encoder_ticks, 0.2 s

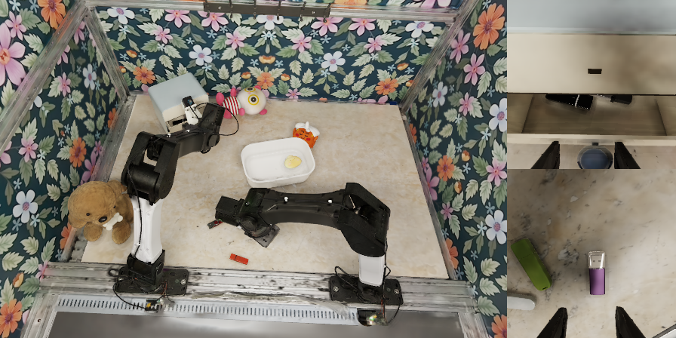R joints 72 109 78 -61 14 111, 146 -2 55, 20 -13 -97, -62 -78 -3, 39. L joints -18 118 77 -6 -41 -36, 517 255 92, 69 47 -55, 56 -83 -1, 45. Camera -197 30 944, 54 0 -84, 4 -100 2
2865,3283,2936,1351,2210,3310,39,1846,3388,2926,1975,1583,1636,45

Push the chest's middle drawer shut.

2866,3291,2942,1323,2209,3312,38,1864,3417,2964,1984,1601,1669,46
